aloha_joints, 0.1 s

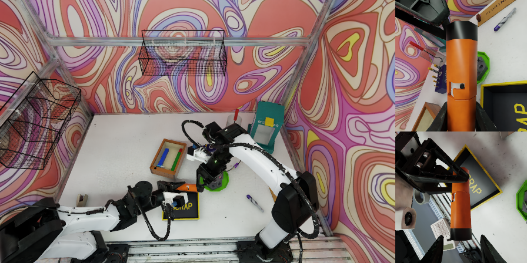R joints 32 93 85 -81 -32 -13, 196 -76 193, -27 46 -85, 64 -57 -51, 46. L joints -55 75 18 40 5 50, 207 0 131, 50 -81 -30, -70 -16 -70, 28. Camera -124 -49 874, 64 -2 -77, -3 -100 0
[-0.952, 1.313, 0.317, 0.699, 0.087, 0.866, 0.31, 0.566, 1.615, 1.477, -1.405, -0.551, -0.235, 0.51]

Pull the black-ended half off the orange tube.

[-0.952, 1.313, 0.317, 0.699, 0.087, 0.866, 0.00, 0.574, 1.613, 1.454, -1.385, -0.547, -0.227, 0.51]
